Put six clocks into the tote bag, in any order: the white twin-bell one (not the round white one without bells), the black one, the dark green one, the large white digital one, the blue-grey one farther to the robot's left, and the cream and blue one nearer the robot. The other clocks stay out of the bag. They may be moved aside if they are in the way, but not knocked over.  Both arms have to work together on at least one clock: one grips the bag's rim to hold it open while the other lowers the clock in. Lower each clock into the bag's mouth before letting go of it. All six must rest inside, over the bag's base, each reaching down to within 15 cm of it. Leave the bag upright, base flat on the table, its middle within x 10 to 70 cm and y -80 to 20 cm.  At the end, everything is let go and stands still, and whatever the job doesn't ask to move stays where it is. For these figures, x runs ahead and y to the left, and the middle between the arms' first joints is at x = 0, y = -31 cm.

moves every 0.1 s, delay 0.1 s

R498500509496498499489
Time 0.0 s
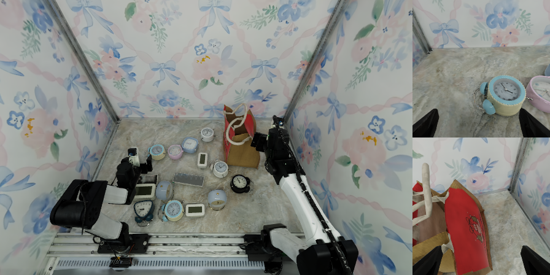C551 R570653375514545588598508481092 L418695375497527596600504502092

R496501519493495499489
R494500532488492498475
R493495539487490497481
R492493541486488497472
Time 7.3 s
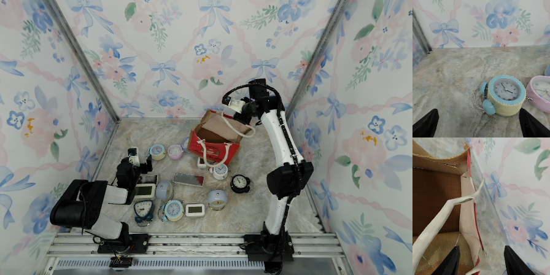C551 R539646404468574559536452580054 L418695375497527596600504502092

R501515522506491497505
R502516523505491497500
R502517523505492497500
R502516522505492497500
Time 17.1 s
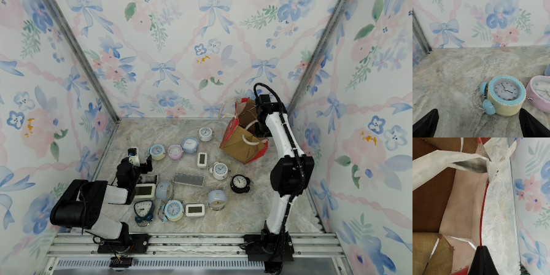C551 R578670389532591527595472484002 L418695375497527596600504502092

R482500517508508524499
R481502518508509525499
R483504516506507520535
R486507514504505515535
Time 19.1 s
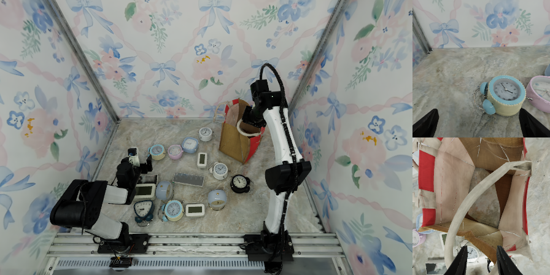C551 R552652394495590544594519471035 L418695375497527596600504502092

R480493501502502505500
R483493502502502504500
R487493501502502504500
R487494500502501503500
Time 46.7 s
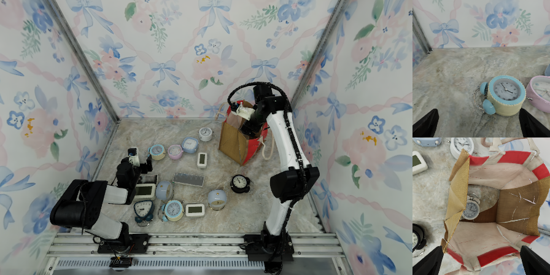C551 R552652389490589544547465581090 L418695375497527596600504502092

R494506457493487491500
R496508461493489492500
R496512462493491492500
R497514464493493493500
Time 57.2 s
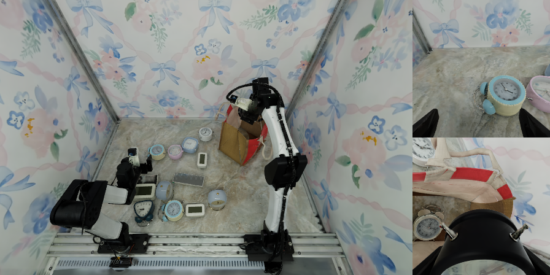C551 R555654416493578562540445574085 L418695375497527596600504502092

R505541516493503501490
R508543513492504501490
R510546512491504501490
R510550511490504501490
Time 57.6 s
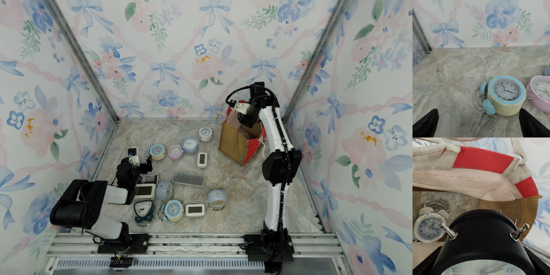C551 R557665418495584554541453578085 L418695375497527596600504502092

R508553511489504501490
R506554510489503501490
R504553512491503501490
R504551513493503501490
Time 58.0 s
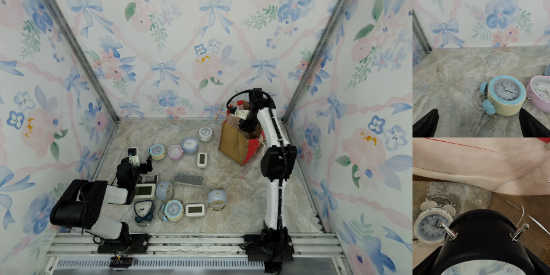C551 R560680418497591542542463583085 L418695375497527596600504502092

R506549518496503501490
R509548522498504501490
R507536521501503501490
R507533524503503502490
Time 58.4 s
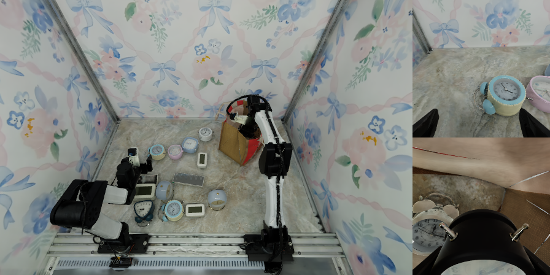C551 R562694419498594533543470585085 L418695375497527596600504502092

R506528525505503502490
R505529526505503502490
R503527521504503502490
R501527517503502501490
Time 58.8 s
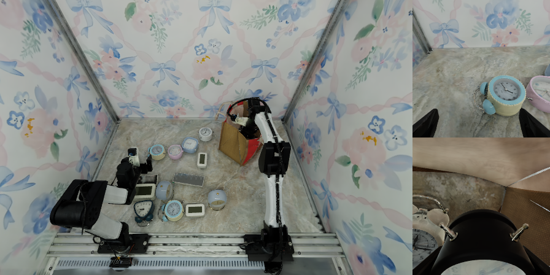C551 R564700423499594534545470584085 L418695375497527596600504502092

R500523515503502501490
R500524513502502501490
R500528510
R500531509499502501490
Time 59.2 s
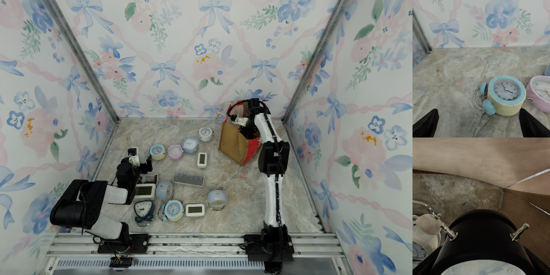C551 R564702425499593536545468584085 L418695375497527596600504502092

R500530508
R501529509499502501490
R501526509
R501521509
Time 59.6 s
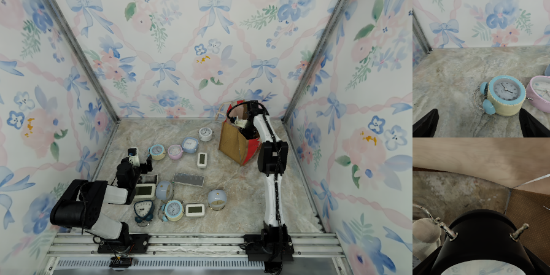C551 R564706425499594533545470584085 L418695375497527596600504502092

R500517509
R500515509
R500515509
R500515509
R500515509
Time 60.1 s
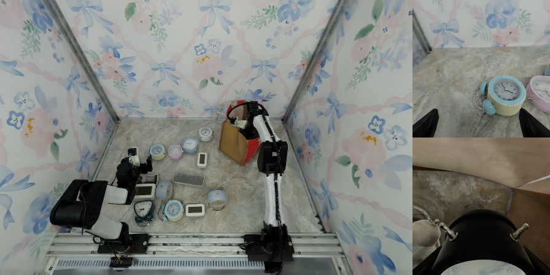C551 R565708425499594533545471584085 L418695375497527596600504502092

R500514508
R499511505
R498507502
R498503500
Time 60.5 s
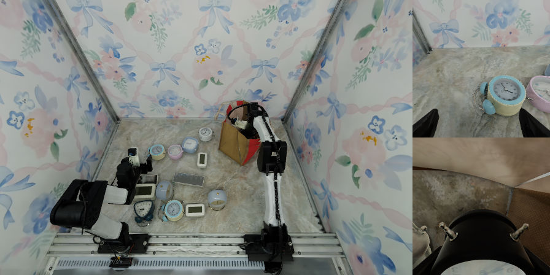C551 R566711427499594535547470583085 L418695375497527596600504502092

R498501499
R499501499
R499501499
R499501499
R499501498
R499501498
R499501499
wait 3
R499500498499499500514
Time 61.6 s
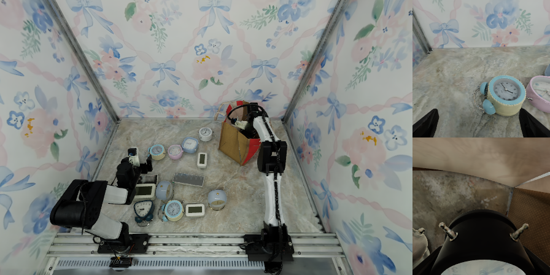C551 R566711427499594535547469583085 L418695375497527596600504502092

R499500499499499500508
R499500499499499500507
hold
hold
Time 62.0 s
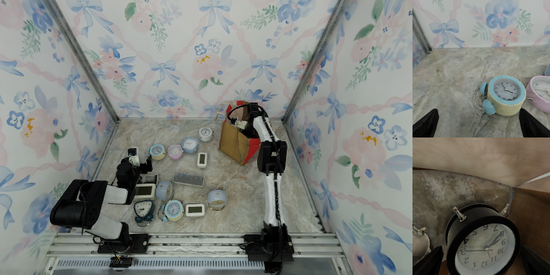C551 R565711427499594535547470583090 L418695375497527596600504502092

hold
R499485498501500500500
R499470497503500500500
R499470497504500500500
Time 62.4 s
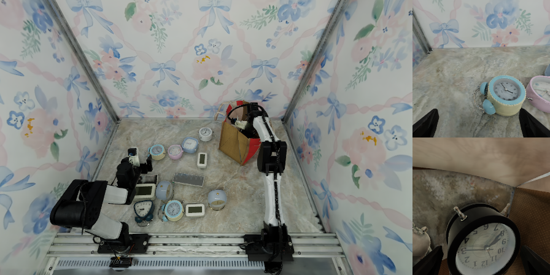C551 R565711427499594534547470583091 L418695375497527596600504502092

R495459492504499500500
R492447486504498500500
R489436480504497500500
R492443482504498500500
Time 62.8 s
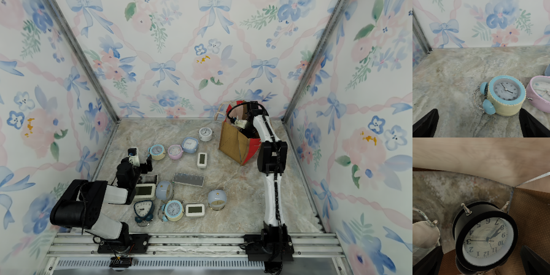C551 R564706425499594534546471584091 L418695375497527596600504502092

R494444485506498500500
R496448487507499501500
R496446487508499501500
R497452489507499501500
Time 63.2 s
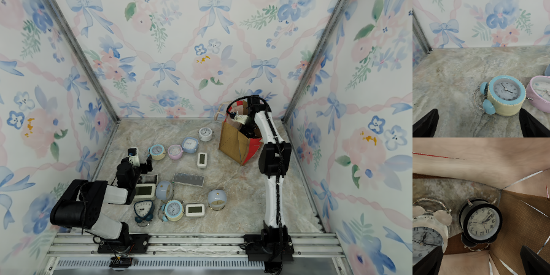C551 R562693422498592538545467583091 L418695375497527596600504502092

R495447492510499501500
R493444495512498501500
R491438496515498501500
R492444497514498501500
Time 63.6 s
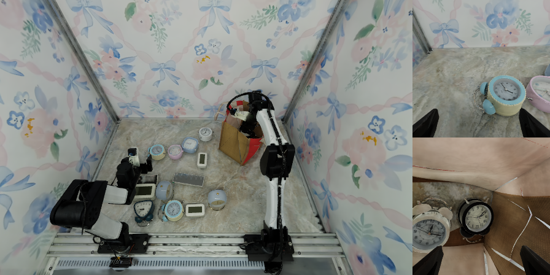C551 R560683421497590543544462581091 L418695375497527596600504502092

R493440498516498501500
R493440500517498502500
R492437500518498502500
R493446500516499502500
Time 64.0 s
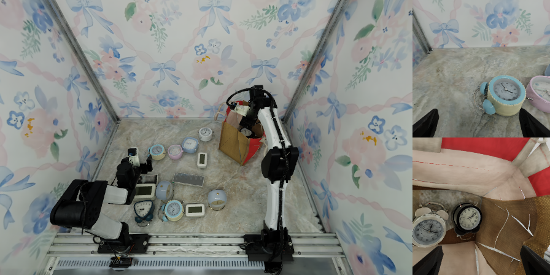C551 R558670420495585553543454578091 L418695375497527596600504502092

R495441499517500503500
R498437499519502504500
R500435499519504505500
R504446494514510509500
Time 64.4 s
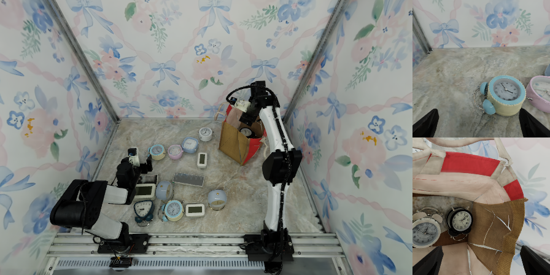C551 R557660421494579561543447573091 L418695375497527596600504502092

R507461490508516513500
R510473487503520516496 L502498492496500500500
R513479484500522518500 L503496483491499499500
R515481481498524518495 L505493471485499499500
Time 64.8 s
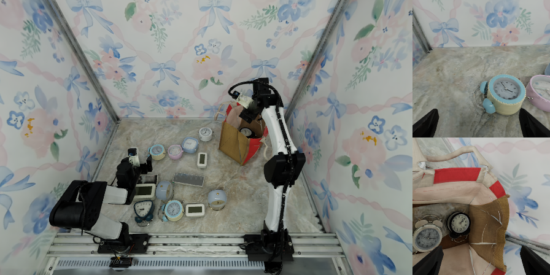C551 R557655419493577564556450566089 L418695375497528596600504502092

R515480480498525519500 L507497462479498498500
R517478480499525519500 L507508456473497498500
R517477480499526519500 L506516454468497499500
R517476480499526519495 L504523451465496499500
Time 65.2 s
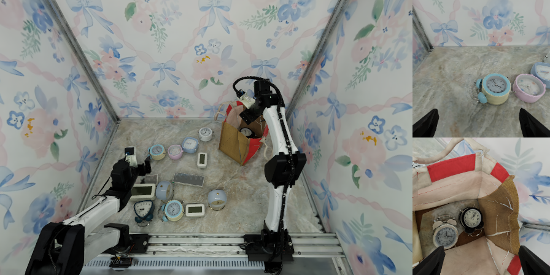C551 R559657415495581558576465555087 L422685366498535594600502501092

R515477481499525519495 L502524448464496500500
R514478481499525519495 L502524445464495500500
R513480481498524519500 L501522443465495500500
R512481481497524520495 L501521442467495500500
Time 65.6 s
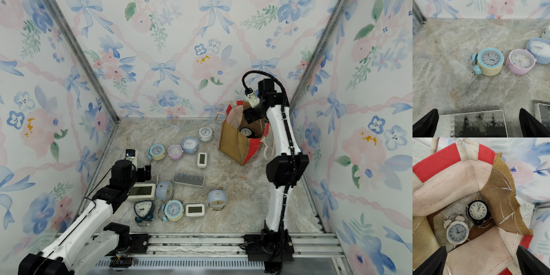C551 R562657410495584553591482538082 L425686354499559581600500502092

R512481482498524520500 L500520442468495500500
R512486482497525520500 L500518442469495501500
R512492482495524519500 L500516443469494501500
R511491481495524519495 L500515444470494501500
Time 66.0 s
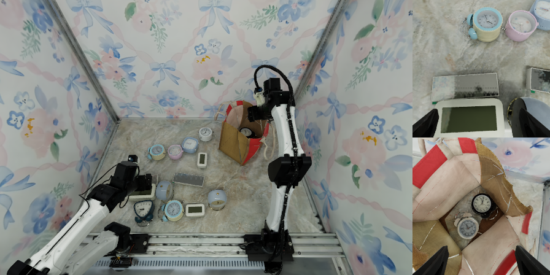C551 R565656406492586550599499517078 L428689340500579561600498503092

R511490481495524519495 L499514444471494501500
R511488482496524519495 L499515444470494501500
R511488482496524519500 L501514444470495500500
R508486486499518514500 L500509458477496500500
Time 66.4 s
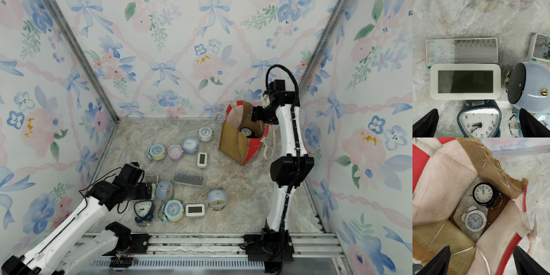C551 R568658402488589543599516494073 L431693326499592540600498506092

R507486486499516513500 L500510461479496500500
R506486485499515512500 L500510465480496500500
R507486485499515512500 L501511466480497500500
R506485487500512508500 L500507474485497500500
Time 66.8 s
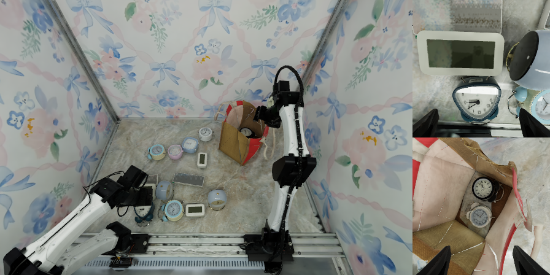C551 R570659400484590540594527478073 L432696317500597523600498508092

R506484488501510507494 L499508480487498500500
R505484488502509507494 L498510485489498501500
R506484488502509506500 L497513486489499501500
R506484489502508506500 L496514487489499501500
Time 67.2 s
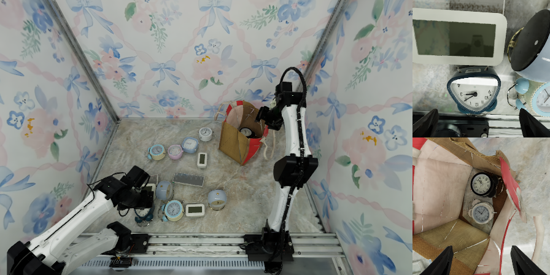C551 R570659398481590538589532469068 L433698314502599514600497509092

R505483491503508505500 L495514488490499501500
R505485491503507505500 L496512489491500501500
R505485490502507504500 L497512489491500501500
R505484491503506504500 L497511489491500501500
